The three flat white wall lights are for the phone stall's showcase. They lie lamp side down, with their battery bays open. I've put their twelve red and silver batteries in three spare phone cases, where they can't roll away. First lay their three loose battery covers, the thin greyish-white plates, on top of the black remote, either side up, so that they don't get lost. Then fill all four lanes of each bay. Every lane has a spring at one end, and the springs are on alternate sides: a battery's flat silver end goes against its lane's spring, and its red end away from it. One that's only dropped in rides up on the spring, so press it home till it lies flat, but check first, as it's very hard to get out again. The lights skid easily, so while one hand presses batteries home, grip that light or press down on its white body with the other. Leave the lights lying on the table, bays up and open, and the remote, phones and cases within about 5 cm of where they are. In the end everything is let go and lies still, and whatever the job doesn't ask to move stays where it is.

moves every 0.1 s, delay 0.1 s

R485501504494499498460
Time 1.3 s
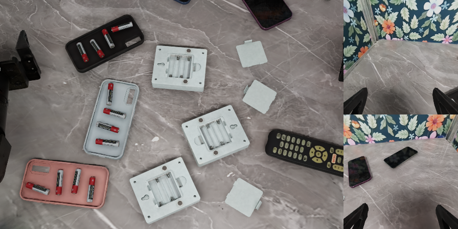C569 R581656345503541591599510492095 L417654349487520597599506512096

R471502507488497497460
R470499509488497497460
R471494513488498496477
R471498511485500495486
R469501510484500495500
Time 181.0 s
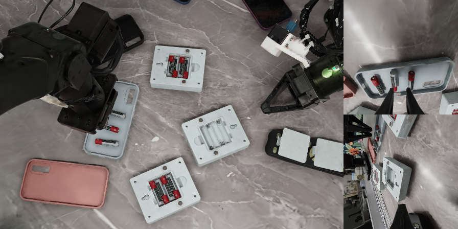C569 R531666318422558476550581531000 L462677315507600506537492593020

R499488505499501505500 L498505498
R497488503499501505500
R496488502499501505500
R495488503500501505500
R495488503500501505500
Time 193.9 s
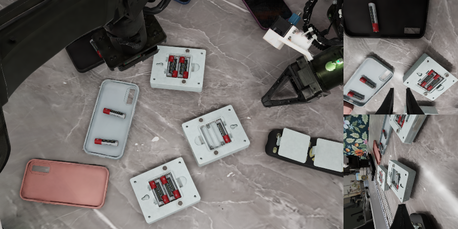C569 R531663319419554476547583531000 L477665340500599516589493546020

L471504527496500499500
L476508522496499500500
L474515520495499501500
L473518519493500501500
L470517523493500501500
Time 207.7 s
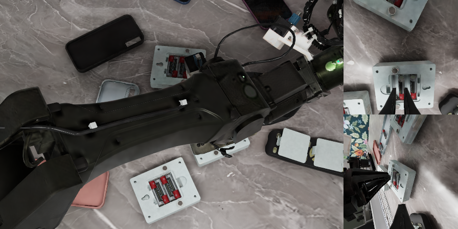C569 R531663319419554476547583531000 L510671310495595530597497526013

L478481498495527505507
L477484496494528505507
L479486496494529504500
L478488496494530503500
L479489496494530503500
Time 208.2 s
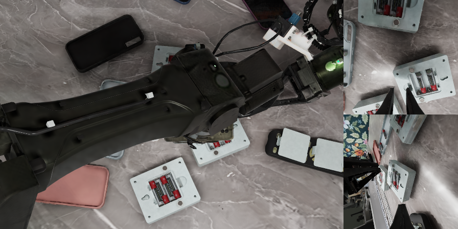C569 R531663319419554476547583531000 L502668310495596527600507496020

L480490497494530502500
L482490498495530501500
L483491498495531500500
L484490498495531500500
L485490499495531499500
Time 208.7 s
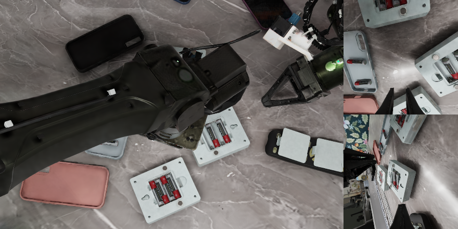C569 R531663319419554476547583531000 L491668309495598521591513462020

L484491499495530499500
L483492499495530499500
L484492498495531499500
L485492498495531499500
L485492499495531498500
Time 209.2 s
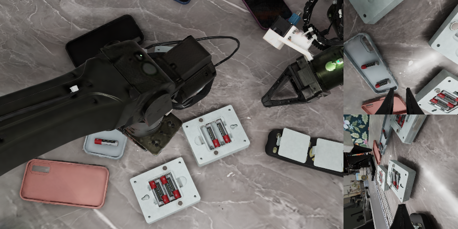C569 R531663319419554476547583531000 L482668308495599515573514433020

L484493499495531498500
L484495499496531498500
L487496498496531498500
L490499499496531497500
L492502500496531497500
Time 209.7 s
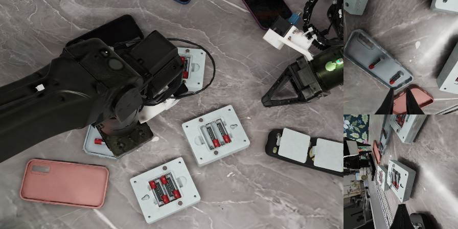C569 R531663319419554476547583531000 L473669306495599509545510411020

L494506501496531496500
L496508501496531496500
L499509502496530495500
L503508503497527495500
L505508503498523495500
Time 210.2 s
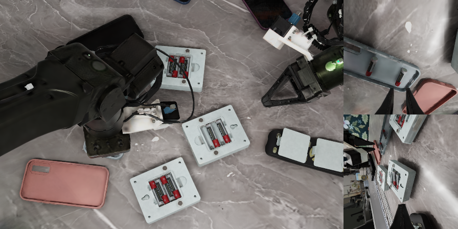C569 R531663319419554476547583531000 L468674305495600504512504401020

L506505502499516495500
L506505502498513495500
L505506502498511495500
L505507502497511495500
L504509500497512496500
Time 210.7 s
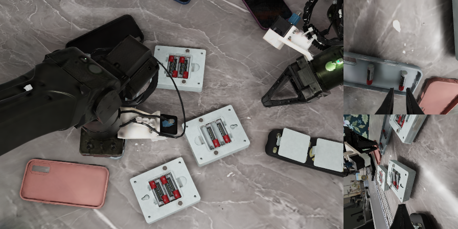C569 R531663319419554476547583531000 L468676306496600503493503400020

L504510500497512496500
L505508500497509496500
L505505501498506496500
L506502501498503496500
L506501500498502496500
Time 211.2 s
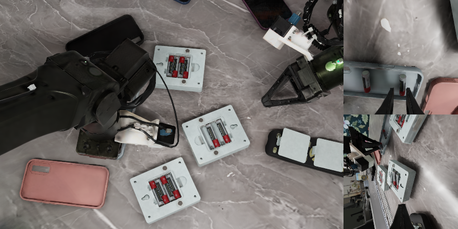C569 R531663319419554476547583531000 L467679305496600502483501402020

L506501500498501496500
L506501500498500496500
L505500500498500496500
L504500500
L503499501
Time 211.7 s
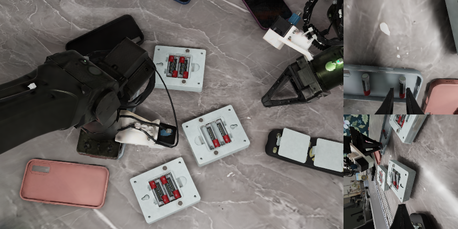C569 R531663319419554476547583531000 L468679305498600500482500402020

L502499501
L501499501
L501499502
L501499502
L500499502
L501499502
L501498502
L501499501
L501499501
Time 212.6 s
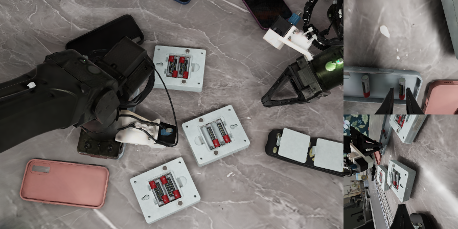C569 R531663319419554476547583531000 L469679305500600500482499402020

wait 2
L499505498499500502500
L497511496497500504500
L496515495495500505500
L496516495495500505500
L497512496496500504500
L498510497497500503500
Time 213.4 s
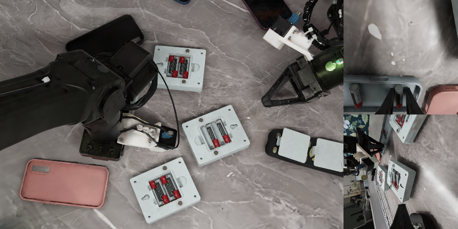C569 R531663319419554476547583531000 L468683304496600495482494402020

L497510496498500503487
L497510495498500502487
L497510494498500502494
L496510492496500502500
L496510491496500502500
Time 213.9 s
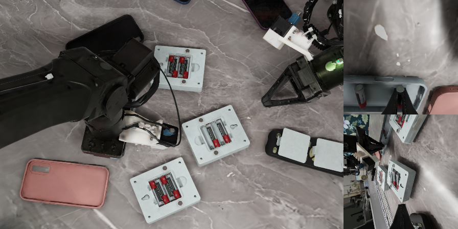C569 R531663319419554476547583531000 L468683305495600496482495402009

L496510491497500502500
L500495495502500498500
L502481499507500494500
L504466497505508493500
L507453495502516493500
L511454491497522495500
L515459489494526497500
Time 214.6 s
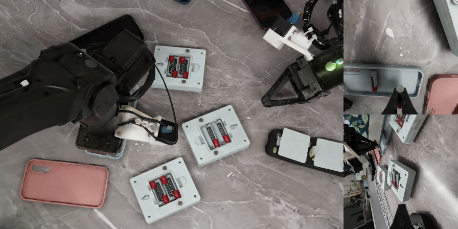C569 R531663319419554476547583531000 L470674306501600501475501403009

L522471486493528498500
L529480485492529498500
L536491487492528498500
L539500489492527498500
L527503490493520499500
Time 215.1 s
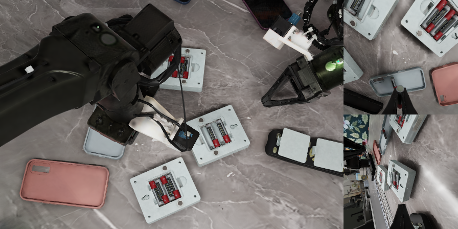C569 R531663319419554476547583531000 L482663305505600496445500417009

L529501491494520498500
L533499492495521497500
L528499493496517497500
L532501492495519497500
L531501492495520497500
